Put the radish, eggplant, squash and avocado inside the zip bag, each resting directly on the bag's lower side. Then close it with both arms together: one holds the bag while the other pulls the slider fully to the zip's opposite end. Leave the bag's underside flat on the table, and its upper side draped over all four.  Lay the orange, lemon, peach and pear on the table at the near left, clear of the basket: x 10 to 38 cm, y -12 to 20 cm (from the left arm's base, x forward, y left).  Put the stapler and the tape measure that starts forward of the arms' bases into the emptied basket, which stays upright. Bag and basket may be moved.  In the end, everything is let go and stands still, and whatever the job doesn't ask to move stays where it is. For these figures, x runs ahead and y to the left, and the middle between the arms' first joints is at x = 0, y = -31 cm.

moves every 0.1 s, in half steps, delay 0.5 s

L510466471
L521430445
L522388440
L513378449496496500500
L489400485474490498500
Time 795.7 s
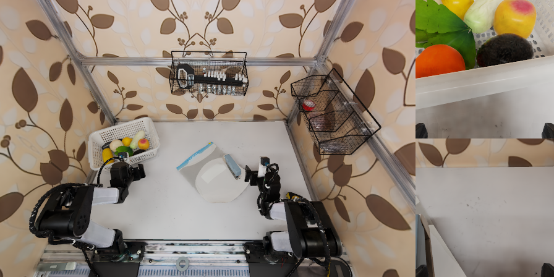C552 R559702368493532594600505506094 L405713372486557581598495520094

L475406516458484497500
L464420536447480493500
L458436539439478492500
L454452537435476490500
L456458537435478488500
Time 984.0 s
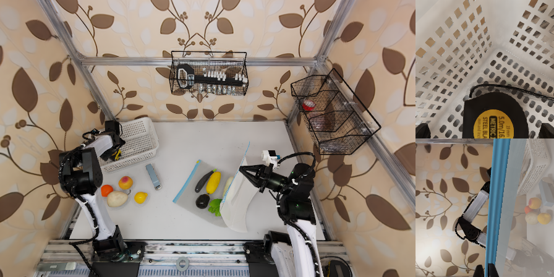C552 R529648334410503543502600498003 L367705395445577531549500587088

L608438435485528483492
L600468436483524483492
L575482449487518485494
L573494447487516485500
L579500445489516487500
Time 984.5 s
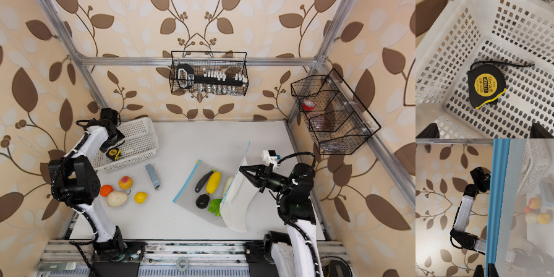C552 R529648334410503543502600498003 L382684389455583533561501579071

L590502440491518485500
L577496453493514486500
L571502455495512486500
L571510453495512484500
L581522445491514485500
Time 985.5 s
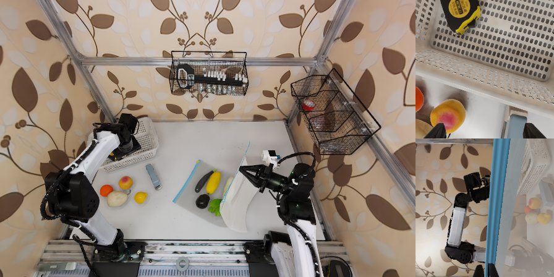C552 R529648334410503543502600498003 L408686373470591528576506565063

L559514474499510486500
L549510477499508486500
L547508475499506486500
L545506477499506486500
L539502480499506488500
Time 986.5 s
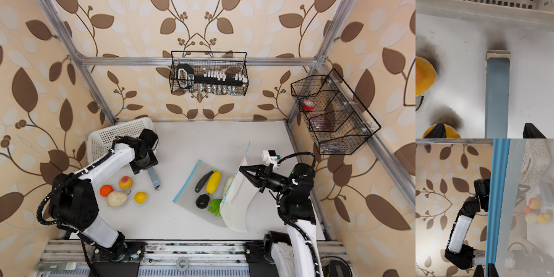C552 R529648334410503543502600498003 L428698362481595524584504554063

L523494485499504490500
L519490487500502492500
L517488487500502492500
L515488487500502492500
L513488487500502492500
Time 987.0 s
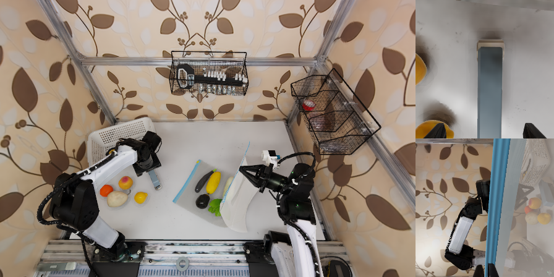C552 R529648334410503543502600498003 L431700361482596524585503552063

L513488487500502492500
L511490489498502494500
L505496490
L501500492
hold
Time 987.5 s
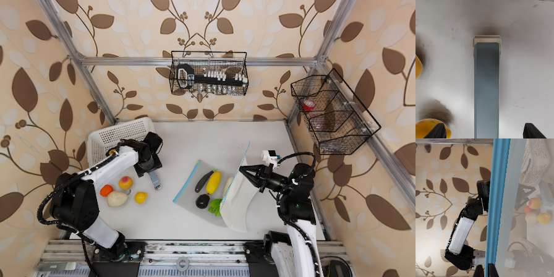C552 R529648334410503543502600498003 L432700361484596524586502552063

hold
hold
hold
L500498504
L500498504
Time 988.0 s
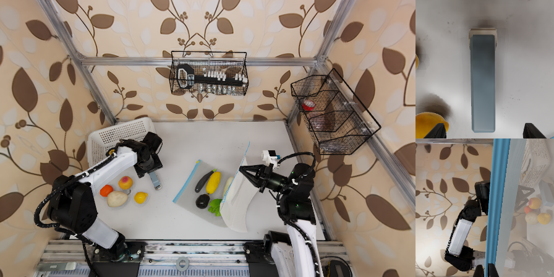C552 R529648334410503543502600498003 L433699359487596523586500551063

L500498504
L500498504
L500498504
L500498504
L499526508
L495556510502498500500
L495556508
L492570504
L493568508
L491568509500496502500
L489564509
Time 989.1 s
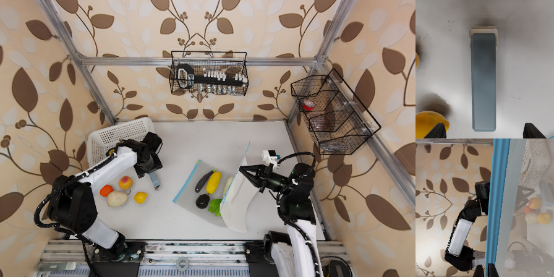C552 R529648334410503543502600498003 L434700360487596524586498551063

L489554511
L487548509
L486544505
L486538501
L488538501
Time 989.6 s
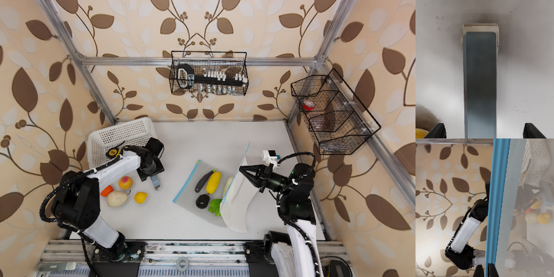C552 R529648334410503543502600498003 L434709360487596524586499551063

L486538499
L486542497494500504500
L486540495494502504500
L486536495494502504500
L488530493494502504500
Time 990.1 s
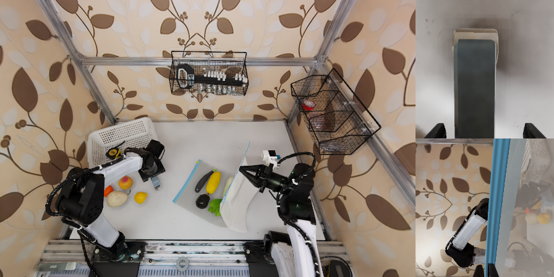C552 R529648334410503543502600498003 L433714362488596525585497552063

L487526491494502504500
L487526489494502504500
L487524489494502504500
L487524489494502504495
L489520491494500502495
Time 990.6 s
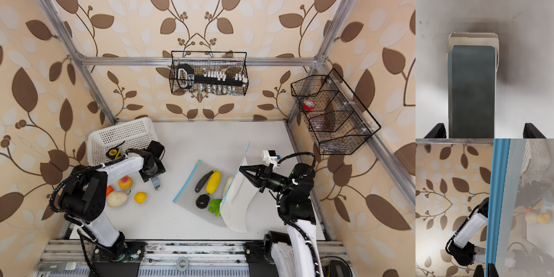C552 R529648334410503543502600498003 L433717364488596525585497553063

L494512496496500502492
L498504498500500502492
L498502500500500500492
L498500500500500500492
L500498500500500500492
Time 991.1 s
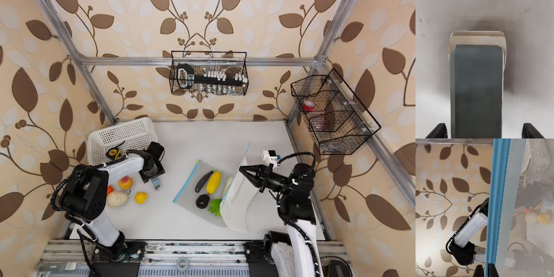C552 R529648334410503543502600498003 L432719363487596524585499552060

L500498500500500500492
L500498500500500500492
L500498500500500500492
L500498500500500500492
L500498500500500500492
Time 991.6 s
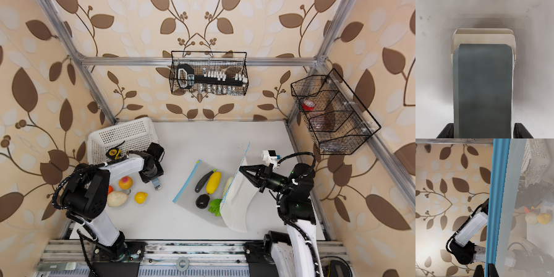C552 R529648334410503543502600498003 L431720362486596523585500552045

L500498500500500500492
L500498500500500500492
L500498500500500500495
L500498500500500500495
L500498500500500500506
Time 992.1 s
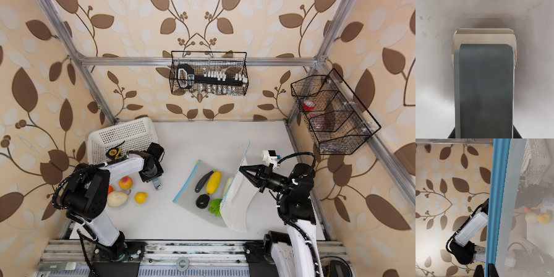C552 R529648334410503543502600498003 L431720362486596523585500552031

hold
hold
hold
R483506509493500484506 L500474500
R467512518484500469500 L500448500
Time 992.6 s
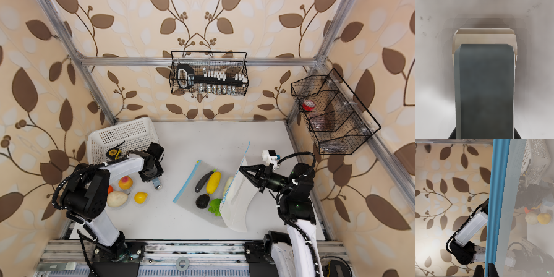C552 R529648334410503543502600498003 L431720362486596523585500552031

R457516525482502461500 L500420500
R461530524479506459500 L502394508506500498500
R469544522480510461500 L505384510510500497500
R467546524480510461500 L502384506508500498500
R464542526480510463500 L500390500
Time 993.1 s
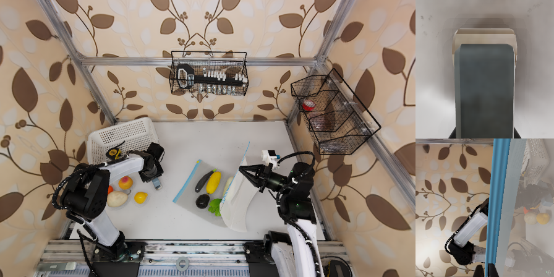C552 R528647334410506543505600497003 L431720362486597521585501552031

R462536528482510463500 L500392496
R475528524486508473500 L500414494
R473528524486508473500 L494416502506500500500
R466532526486508471500 L489414513506500500500
R452536531484506469500 L484400527510500499500
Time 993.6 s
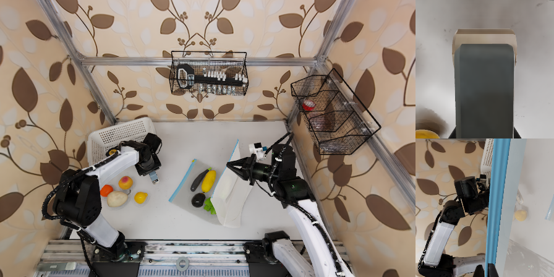C552 R517650339413530539527595486003 L431703363486596522585500552031

R467526524489506477500 L488420525510500497500
R473528524489508477500 L480448537506502500500
R471532522488508475500 L471470548504502502500
R460538527486506471500 L464468572508502501500
R469532520489506477500 L476470562512502499500
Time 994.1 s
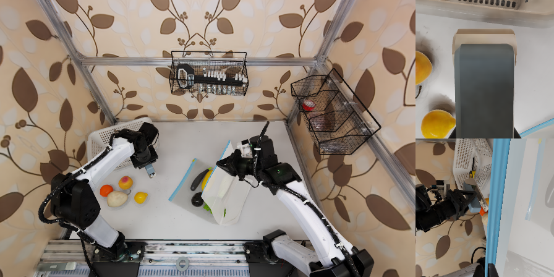C552 R507658344422552535547585477003 L430685365486596524585499553031

R473534520489506477500 L478474565514504499500
R473536520488506475500 L476480572516506499500
R461544522484506471500 L468482592518504499500
R473538518489506477500 L475484580518504497500
R477542515486506475500 L477480586520504497500
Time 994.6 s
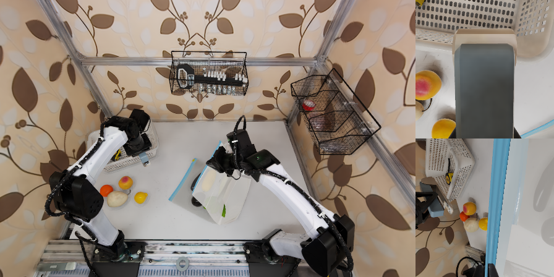C552 R499664348431566532559575471003 L424679373484595526584499554031

R479546513486506473500 L478478590522506497500
R467554518484506469500 L472474604526506496500
R479550511486504473500 L477478586522504497500
R485556509486506471500 L477484586522504499500
R488564507484506467500 L478486592522506499500
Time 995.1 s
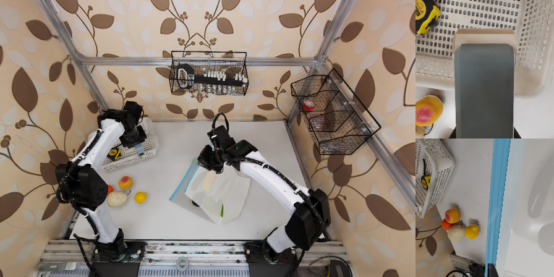C552 R492672352442577527569564466003 L417679383483594528584499554031

R483574509482506463500 L470488604522504497500
R490564505484504469500 L475486588522504497500
R498566500484504467500 L481506575514504497500
R500566500482504465500 L488524563508504498500
R492572502482504461500 L488538571506504498500
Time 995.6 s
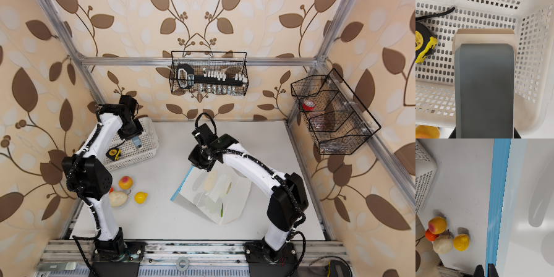C552 R484680356453586522577551462003 L411679396483593533584496553031

R496580498479504459500 L491558553498504496500
R505580492479506459500 L494566536494504496500
R513574489479506459500 L501568522492502495500
R519552487484506467500 L505538522
R523536485486504475500 L507538522502502496500
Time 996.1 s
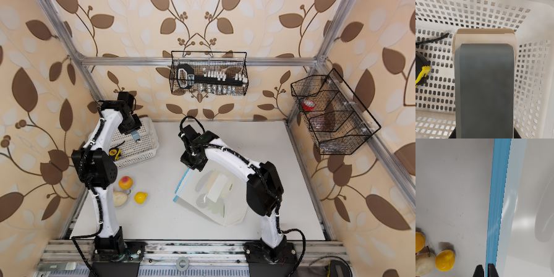C552 R478692360468594514584535459003 L405685408484592534585495553031

R525526482491504481500 L505546522502502496500
R521522485491504485500 L503554522502502498500
R519522487491504487500 L505574522
R517520487493504486500 L505584522
R515516487493504488521 L503564524508500498500
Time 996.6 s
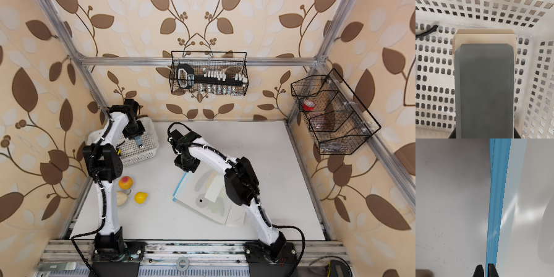C552 R475705361486599506589515457003 L404701411485596523585501553031

R515512487493504488521 L504540532512500497500
R513514487493504488513 L504516534514500497500
R513514487493504488500 L504508532514500497500
R526494506494502496519 L503506524512500497500
R538472528494498506519 L503506520510500497500
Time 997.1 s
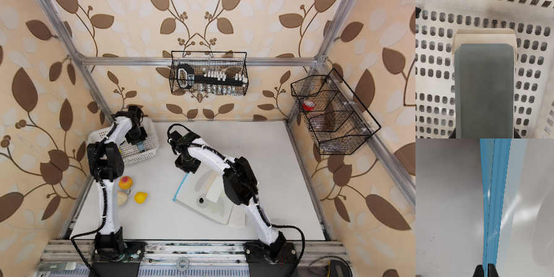C552 R476706361489599505589512457007 L404714409485597518585503552031

R539454544497496512510 L505502518508500498500
R546458557498492528500 L505498518508500498500
R548468555499486540500 L505496520510500497500
R547478549497480550500 L503496520510500497524
R537466554502478560500 L503496516508500498524
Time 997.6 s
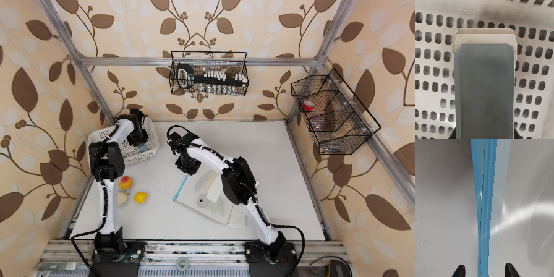C552 R477707361492600503589508456037 L404718411485597520585502552031

R524454561508476566500 L505498510504500498515
R520454559510474567500
R519456555510474567500 L502502498
R521458553510472569500 L502502498
R521466549510472569500
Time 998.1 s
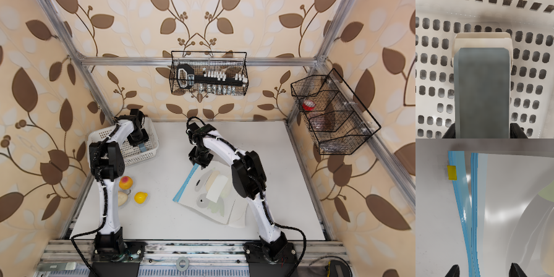C552 R491707372476597496587520455042 L404718413485596524585500552054

R521484543506472568500
R514508535504474566500
R508518530504476562500
R499508518505478554500
R493498514509482548500
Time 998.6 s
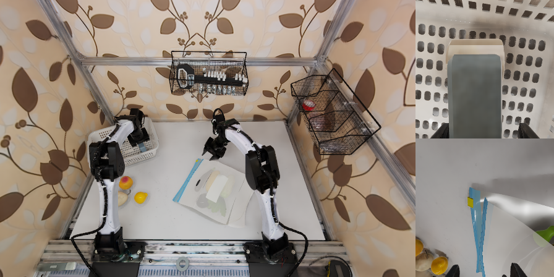C552 R500704384445583495578549462042 L404718414486596524585499552054

R491492511511486541500
R494490506508488536500
R497494508506490532500
R501498510506492530500
R500496506504494528500
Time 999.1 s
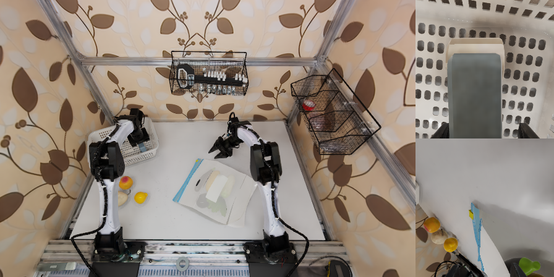C552 R505711389427567487567567467042 L404718414486596524585499552054

R502494504502496526500
R500494504502496526500
R500490504501496524500
R500486502501498520500
R500480502503498518500
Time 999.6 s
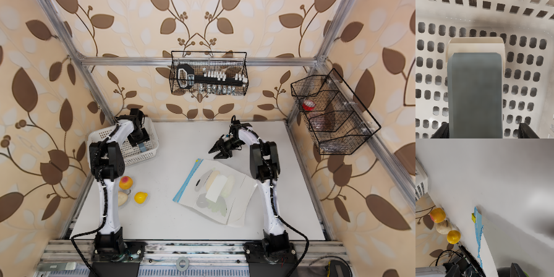C552 R505715391420558484560575472042 L404718413486596524585499552054

R500478502503500516500
R500478502501500516500
R500478500501500514500
R500482500501500512500
R500486500501500510500
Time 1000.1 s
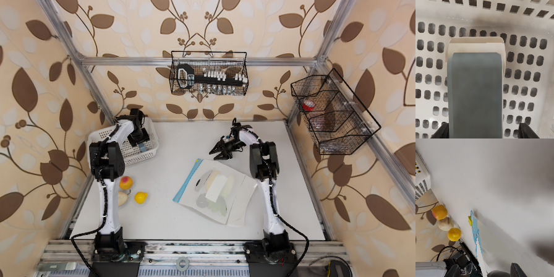C552 R505717391417553483556579473042 L404718413486596523585499552054

R498490498500500506500
R498494498
hold
hold
hold
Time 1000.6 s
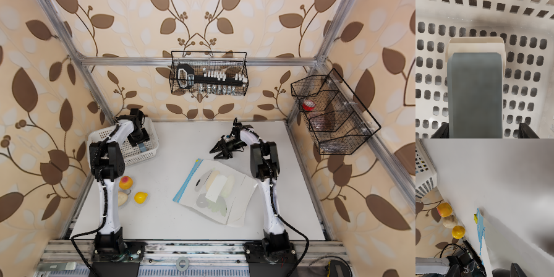C552 R505715392414549484551582474042 L404718413486596523585499552054

hold
hold
hold
hold
R494500496 L500470500
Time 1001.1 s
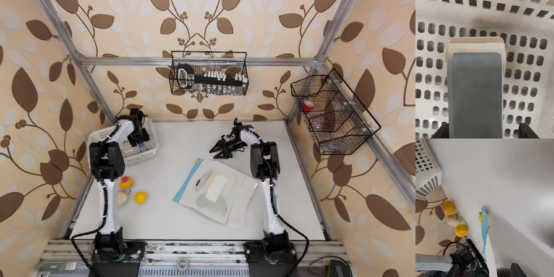C552 R505714392413547484550583474042 L404718413486596523585499552054

R490502493500498500500 L500440498502500500500
R483504491 L500414498
R486496499504496500500 L501430492
R481494491 L509428483500512502500
R479492483 L518432475500524502500
R479492481 L520434475500528504500
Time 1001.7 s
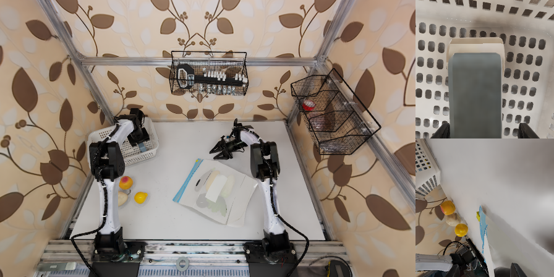C552 R505716390414547483550582472042 L404715414486596525585499552054

R477486479 L527414478506538504500
R477480481510500501500 L533406480510546503500
R481484481510500501500 L543406479512556505500
R485492485508500501500 L551410477512560505500
R488494499508500501500 L553414481512562505495
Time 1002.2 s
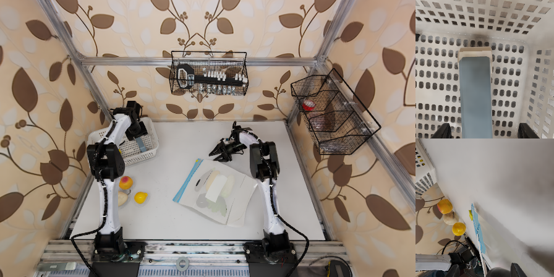C552 R504718388414547481551581471042 L404705415487596526587499549054

R490496503506500500500 L553418485514564505495
R492496504 L551424483514564505492
R492496502 L553430481514564505492
R492496502506500500495 L557436480514564505492
R492496502506500498495 L559442480514564503492
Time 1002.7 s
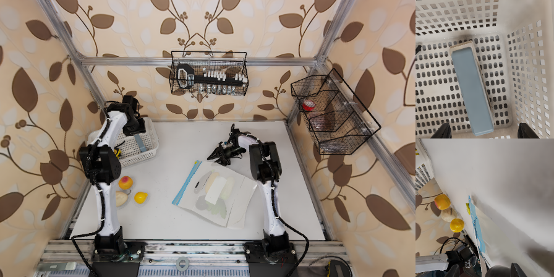C552 R502718382414547481551582472042 L409692412492594533597500525053

R492494502506500498492 L563454480514566503492
R494492504504500498492 L563460480514566501492
R498494504504500498492 L565468480514566501495
R504498504502500498492 L569470482516566501500
R504500504502500498492 L571478482516566499500
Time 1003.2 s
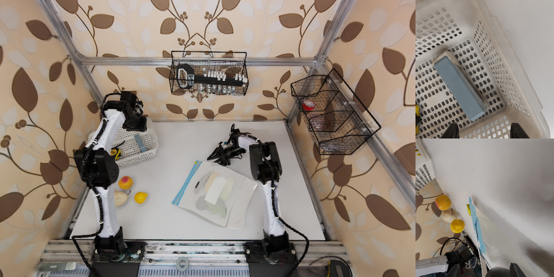C552 R502718382413547482550582472038 L418682409503592539599502487039

R504500504502500500492 L573484481516566499500
R502498502502500500492 L575492481516566497500
R502498502502500500492 L577498479516566497500
R500498502500500500492 L579502479516566495500
R502498502500500502494 L579502479516566495500
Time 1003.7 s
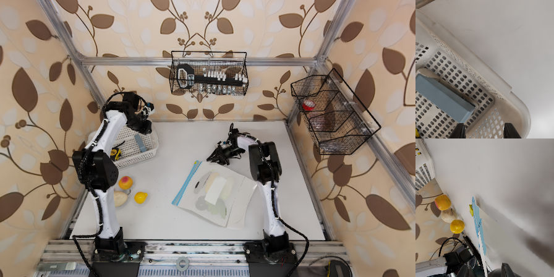C552 R501717382414547482551582474025 L426682406514592537590504456031

R500498502500500502495 L579504481516566495500
R500498500500500502495 L577510479514566493500
R498498500500498502495 L577520477512566493500
L577532475508566494500
L579544475506566496500
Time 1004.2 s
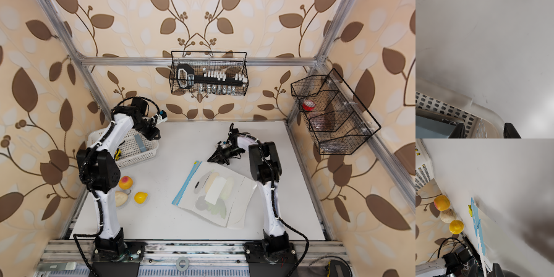C552 R501717382414548482551582474010 L438688402526592530568504427031

L578552473504566496500
R500504496498500500506 L578550471504564496500
R500504496 L576542471504564494500
R500504498 L576536471504564494500
R500504498 L576534471504564494500
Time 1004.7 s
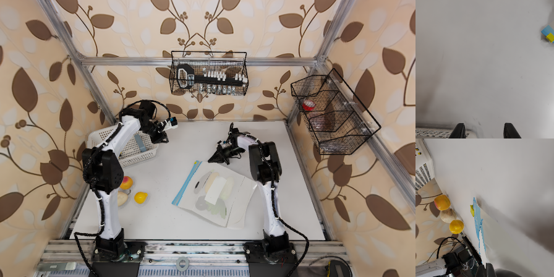C552 R501717383414548482551582475000 L450691399536590523538508408031

R500504498 L570530470502562494500
R500504498 L562526468500556494500
R500504498 L552522469500548492500
L536512472498534492500
R500504498 L532508472496528492500
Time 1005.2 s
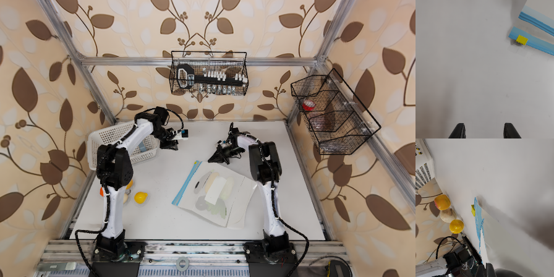C552 R501717383414548482551582475000 L462702395541591509502509400031

L531506476498524492500
R500504498 L533506476496524492500
L532508474496524494500
L533510476494522494500
L530510474494520494500
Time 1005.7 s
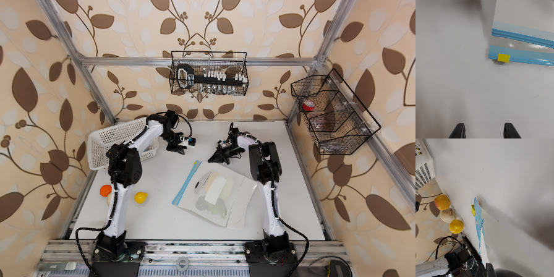C552 R501717383414548482551582475000 L471708392542591499474510404031

L528510474494520494500
L522506475494516492500
L519500479494512492500
L517498481494510492500
L515498481494508492500
